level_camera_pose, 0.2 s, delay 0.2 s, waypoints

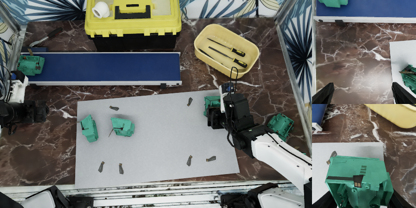R 222 808 319, -10 76 64, 99 5 10, 70. L -392 728 288, 1 91 42, 100 -1 1, 92. Camera 871, 0 92 39, 100 0 0
R556702330490576564599505510070 L402682322501591542600499501092

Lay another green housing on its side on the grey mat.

R534698327491547588600506507057 L402682322500590543600499502093
